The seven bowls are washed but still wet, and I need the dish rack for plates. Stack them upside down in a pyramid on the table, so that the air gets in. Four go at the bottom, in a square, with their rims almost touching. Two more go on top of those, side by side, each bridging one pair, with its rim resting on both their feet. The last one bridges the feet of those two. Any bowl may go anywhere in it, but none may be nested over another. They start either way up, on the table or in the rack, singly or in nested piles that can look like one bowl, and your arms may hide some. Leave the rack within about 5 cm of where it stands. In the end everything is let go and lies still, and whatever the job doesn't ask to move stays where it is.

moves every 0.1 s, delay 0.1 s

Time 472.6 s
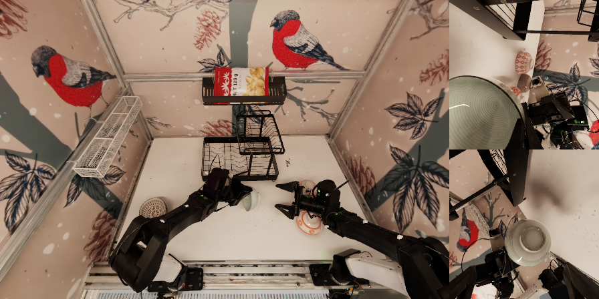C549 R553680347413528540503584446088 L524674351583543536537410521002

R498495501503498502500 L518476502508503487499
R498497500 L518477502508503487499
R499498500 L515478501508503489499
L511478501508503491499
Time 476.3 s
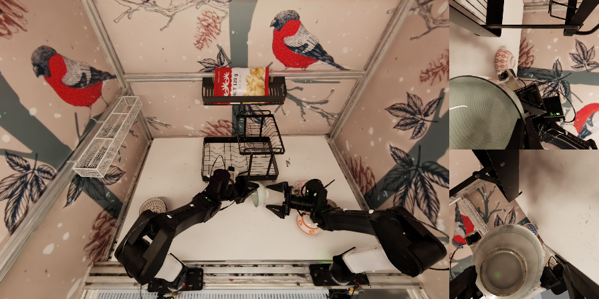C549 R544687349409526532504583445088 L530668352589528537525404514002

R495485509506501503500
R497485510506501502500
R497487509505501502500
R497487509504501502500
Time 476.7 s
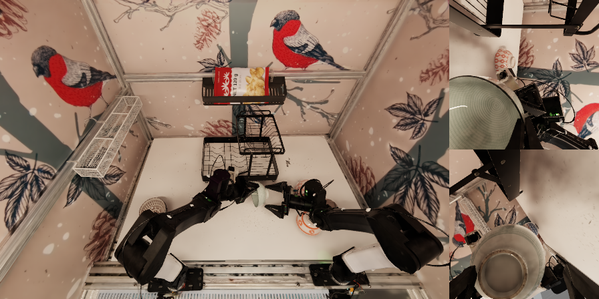C549 R543685349409524532503584446088 L530668352589528537525404514002

R498490507504501501500
R499494504
R500498502
hold
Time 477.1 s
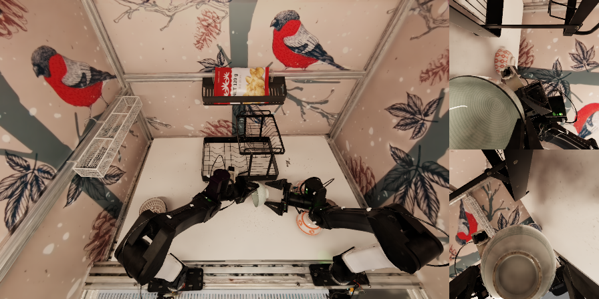C549 R543683351409522534502586448088 L530668352589528537525404513002

hold
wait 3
R500500499500500500460
R500500499500500500460
R500500499500500500460
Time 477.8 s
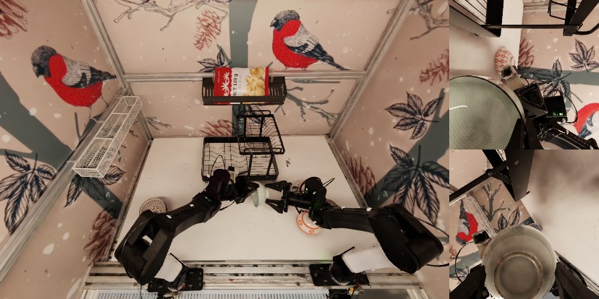C549 R543683352409522535502586449059 L530668352588528537525404514002

R499500498500499500460
R499500498500499500460
R499500498500499500460
R499500498500499500460
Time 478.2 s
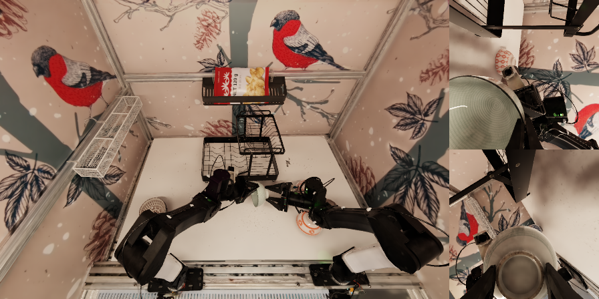C549 R543683352409523535501586449047 L530668352588529537525404514002

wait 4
L500499499500500500525
L500499499500500500525
L500501499500500500517
R501498501 L500507499
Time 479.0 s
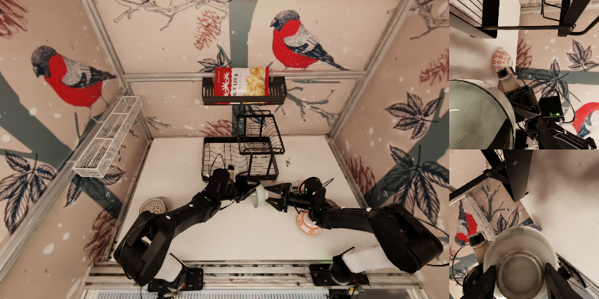C549 R542683351409523534502586448047 L530666352589527538524404512026

R501498501 L500507499
R501498501 L500507499
R511499502 L490506497
R521500503 L480504495
R524501503501500493490 L466505492498500508512
R521502501502500486490 L455510489497501517512
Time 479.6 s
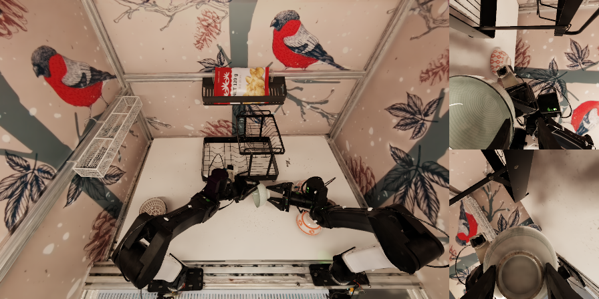C549 R547684353410524535503586449047 L526663352589525539523403509031

R512502497502498485490 L462518488495501519507
R512503501502498482490 L463526486492503522500
R515510502501499479490 L460532485491503525500
R516511503500501480490 L463531486491502523500
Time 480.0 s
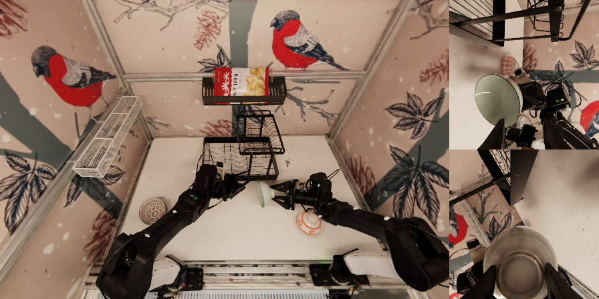C549 R549682352412534533515587452047 L516662351584536540536407508037

R518510503501502479490 L460529484492502523500
R519510503501502477490 L457530482492503525500
R517508504501502480490 L460528485492502522500
R518507504502502478490 L458528483493502523500
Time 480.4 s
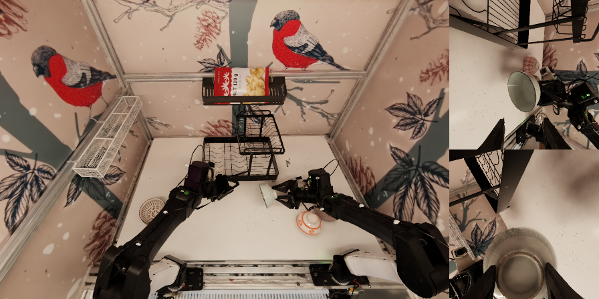C549 R553683353421551534534582454047 L504665349574554540555417510037

R519508503503501476490 L455529481492502525500
R518506503503501479490 L459526483493501522500
R518505503503501478490 L457525483493501523500
R519506502503501477490 L454526481493501525500
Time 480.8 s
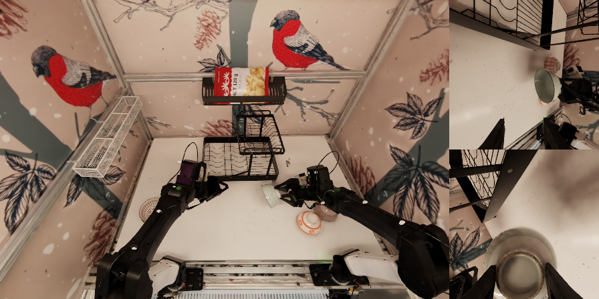C549 R558685354432565535550575457047 L494669347564567538569429510037

R517504502503501480490 L458523482493501522500
R518505504503501478490 L456522481493501523500
R520506504503502477490 L453522480493501524500
R517505504503502479490 L458520481493500521500
